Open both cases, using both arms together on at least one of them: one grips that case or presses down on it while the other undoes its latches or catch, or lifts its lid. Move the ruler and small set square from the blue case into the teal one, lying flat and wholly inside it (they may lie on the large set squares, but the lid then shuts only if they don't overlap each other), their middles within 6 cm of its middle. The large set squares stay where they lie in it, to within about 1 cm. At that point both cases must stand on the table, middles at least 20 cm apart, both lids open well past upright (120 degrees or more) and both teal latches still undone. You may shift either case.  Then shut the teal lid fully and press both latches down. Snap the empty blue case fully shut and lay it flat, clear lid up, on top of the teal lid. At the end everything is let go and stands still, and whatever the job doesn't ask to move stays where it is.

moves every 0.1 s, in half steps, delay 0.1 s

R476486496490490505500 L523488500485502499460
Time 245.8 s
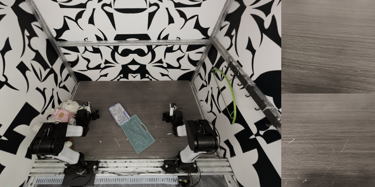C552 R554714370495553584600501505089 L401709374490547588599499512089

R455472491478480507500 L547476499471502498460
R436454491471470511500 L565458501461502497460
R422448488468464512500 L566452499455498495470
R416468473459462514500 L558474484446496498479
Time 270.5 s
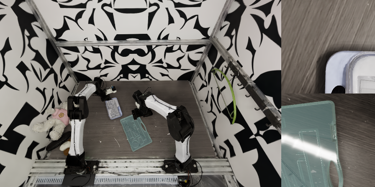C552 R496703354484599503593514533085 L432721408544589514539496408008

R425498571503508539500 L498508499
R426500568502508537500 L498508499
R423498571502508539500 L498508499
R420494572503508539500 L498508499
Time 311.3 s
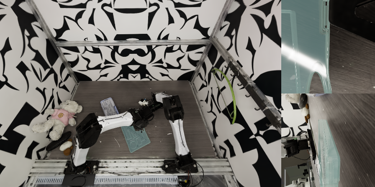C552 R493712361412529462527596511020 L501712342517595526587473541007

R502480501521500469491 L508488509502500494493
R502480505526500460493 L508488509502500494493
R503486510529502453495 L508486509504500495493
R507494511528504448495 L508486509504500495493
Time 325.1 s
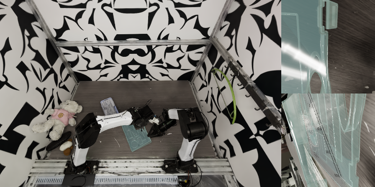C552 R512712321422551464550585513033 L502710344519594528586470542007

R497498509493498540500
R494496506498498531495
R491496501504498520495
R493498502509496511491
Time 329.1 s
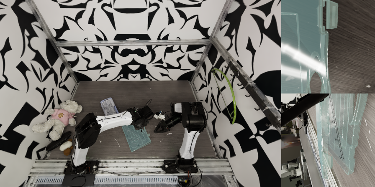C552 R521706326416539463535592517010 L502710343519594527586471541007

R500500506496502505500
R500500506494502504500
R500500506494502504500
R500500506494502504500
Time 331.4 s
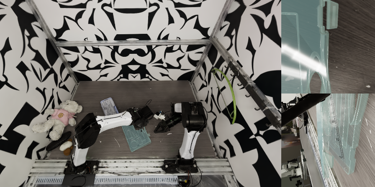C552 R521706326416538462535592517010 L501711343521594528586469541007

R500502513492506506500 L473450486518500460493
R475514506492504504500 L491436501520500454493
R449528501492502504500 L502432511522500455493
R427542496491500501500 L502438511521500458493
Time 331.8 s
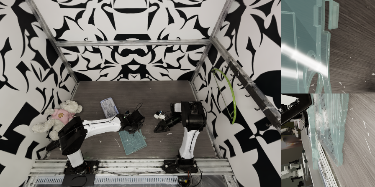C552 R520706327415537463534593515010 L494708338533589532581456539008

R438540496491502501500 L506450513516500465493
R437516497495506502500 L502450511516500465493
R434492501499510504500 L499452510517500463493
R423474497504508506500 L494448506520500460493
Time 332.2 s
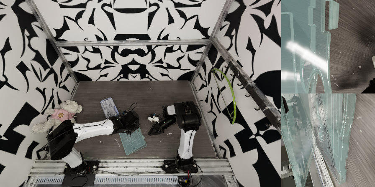C552 R511710324417537459535593513010 L492704337543583536575445537008

R417452495506506506500 L490448505521500458493
R421444496504508508500 L488452504521500458493
R429446499498510506500 L486456504520498460493
R452464505496510505500 L479456499521498458493
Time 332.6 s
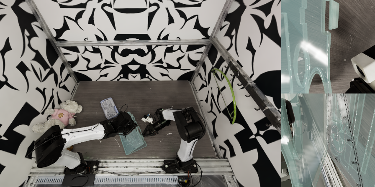C552 R499704319417539460535592518010 L490698336557571541564430532008

R470480513494508504500 L473454497522498455493
R486494523495508502500 L478464501516498465514
R492498525497506503500 L488478504512498479510
R492498523501504504500 L496490507508498488508
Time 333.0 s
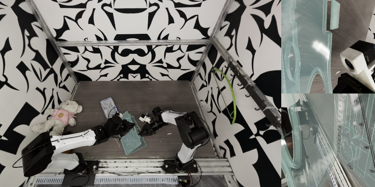C552 R495701319416539462536592515010 L486695334567558546551419528014

R493498521502504505500 L501480509512500489500
R491498520502502505500 L501480509512500489500
R492498518502502505500 L497482509511500491500
R492498518502502505500 L488482504511500493500
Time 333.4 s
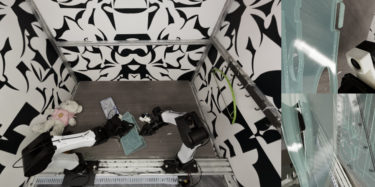C552 R495701319416539462537592514010 L485696334568557546549418529018

R492498518502502505500 L479480499508500494500
R492498518504502506500 L468470493510500497500
R492498516504502506500 L465460492510500497500
R494498517504502506500 L468452493512500496500
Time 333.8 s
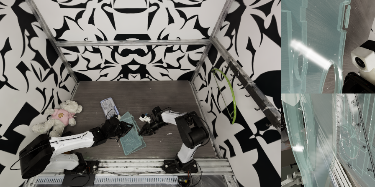C552 R495701320416539463537592513010 L482696333568558545549418530018

R495498515502502505500 L479462499512502496500
R495498515502500505500 L487476500511502498500
R493498514502500505500 L492484504511502499500
R493498514502500505500 L497474508512502496500
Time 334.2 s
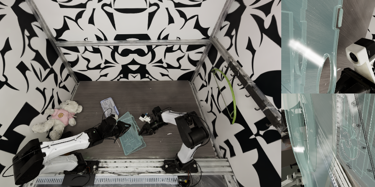C552 R495701320416539463537592513010 L479693332568557546549418531018

R493498514502500505500 L502464511515502493500
R495498515502500505500 L506458515518502491500
R495498515504500506500 L507452517518500489500
R494498513504500506500 L509446518519500488500
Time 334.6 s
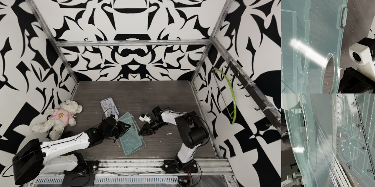C552 R495701320416539463537592513010 L479694331568558545549419531018

R494498511504500506500 L512442521521500488500
R494498511504500506500 L512440521522500486500
R494498513504500506500 L512440521520500486500
R494498511502500505500 L512442519519500488500
R494498511502500505500 L512442519519500488500
R494498511502500505500 L511442518519500488500
R494498511502500505500 L511446518519502488500
R494498513502500505500 L509448516519502488500
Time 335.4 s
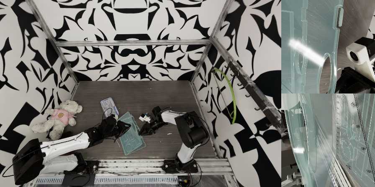C552 R495701320416539463537592513010 L479693332568558545549418531018

R494496511502500505500 L509446518519500488500
R495496509504500506500 L509448518519500488500
R496494507504500506500 L509448518519500488500
R496494505 L509448518519500488500
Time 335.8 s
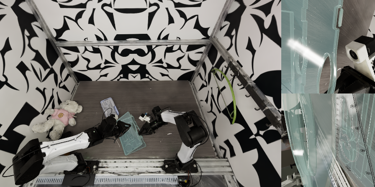C552 R494701321416539463537592514010 L479693332568558545549418531018

R496494505 L509448518519500488500
R497496503 L509448518519500488500
R499496504 L509450516518500489500
R499496504 L508458513515502493500
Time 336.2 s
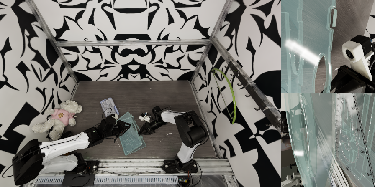C552 R494701321416539463536592514010 L480691332569555547547416529018

R497496503 L505474510510500495500
R497496503 L502486507507500498500
R497496503 L501490504
R497496503 L501492504
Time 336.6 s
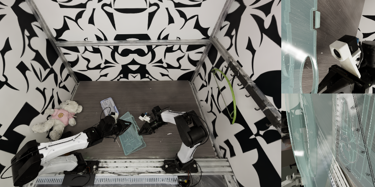C552 R494701321416539463536592514010 L481687333571551548545414525018

R497496503 L499492504
R499496504 L499492504
R499496504 L499492504
R499496502 L499492504
R499496502 L499492504
R499496502 L501492504
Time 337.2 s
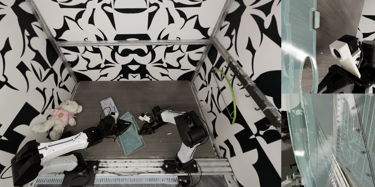C552 R494701321415539463536592514010 L481687333571551548545414525018

R499496502 L501496504
R499496502 L501498504
L499498504
hold
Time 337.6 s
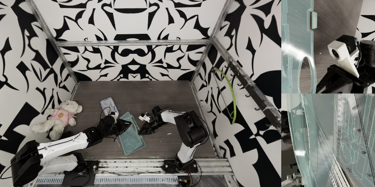C552 R494701321415538463535592514010 L481687334571550549545414524018

hold
hold
L477514488494502513489
L453530476486506523489
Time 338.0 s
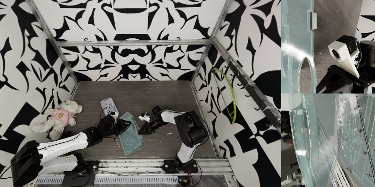C552 R494701321415538463535593515010 L481687334571550549545414524015

L452534473483506524495
L445548462477510530500
L441562450472514537500
L450556453474512531500
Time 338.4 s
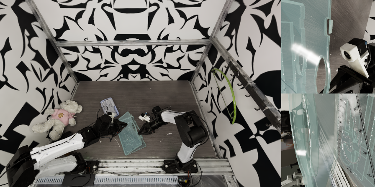C552 R494701321415538463535593515010 L472689332565560546554421528005

L444558447471514535500
L439560445471514536500
L449550453474512531500
L442552446472512533500
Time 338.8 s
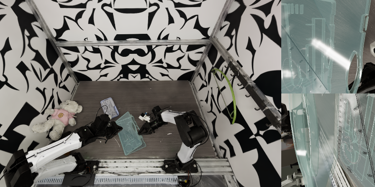C552 R494701321415538463535593515010 L465694328558572538564430532005

L435556442469514536500
L444546449473512529500
L444558447472512531500
L446568443470512532500
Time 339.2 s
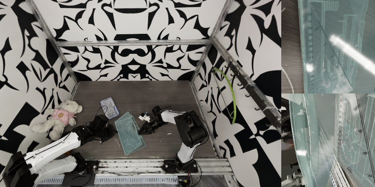C552 R494701321415538463535593515010 L457700323549582529574443535005

L443574444469510534500
L452594448471510530500
L464610450474508527500
L474608453477506524500
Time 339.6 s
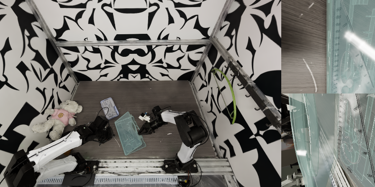C552 R494701321415538463535593515010 L452708319540589521582455536005

L491596470484504516500
L505584485491504508500
L527556503497502503500
L543528515500500500500
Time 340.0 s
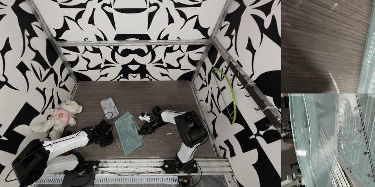C552 R494701321415538463535593515010 L452722317534593513586463537005

L551510518
L545512511
L537514509495496502500
L534514505494496504500
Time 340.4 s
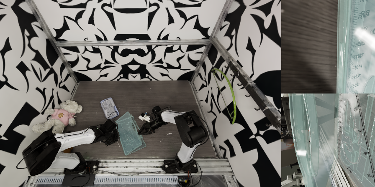C552 R494701321415538463535593515010 L459722321537592516585460534005

L534514505494496504500
L537516504494496504500
L524516498492496504500
L511516491492496504500
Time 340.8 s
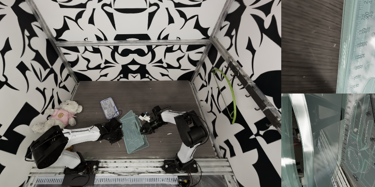C552 R494701321415538463534593515010 L466722324537591516585460534005

L464492475490496503500
L429468461489496501500
L407452474492496491500
L398458490494500485500
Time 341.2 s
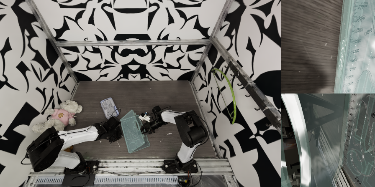C552 R494701321415538463534593515010 L463716326541589520582454535005

L406466510496506480500
L421466519498512474500
L435474516495516471500
L451480508493520470500
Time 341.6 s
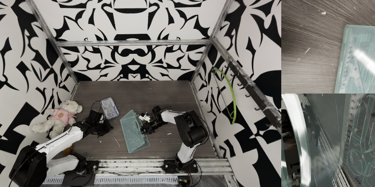C552 R494701321415538463534593515010 L446706335550581531572442537005

L473486497492522474500
L486486493494522475500
L493484489494520475500
L492484491493516477500
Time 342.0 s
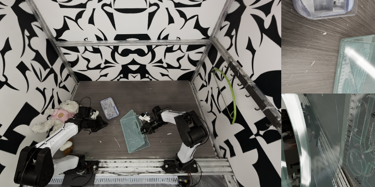C552 R494701321415538463534593515010 L438703341559575531567433533005

L495484490495512479500
L500488487494512481500
L503492484491510482500
L505494487489508483500
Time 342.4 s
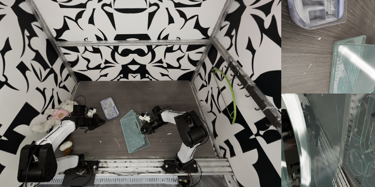C552 R494701321415538463534593515010 L435699343565569532563428529005

L508498484488508485500
L511500481487506487500
L513504479489506490500
L513496481492506491500
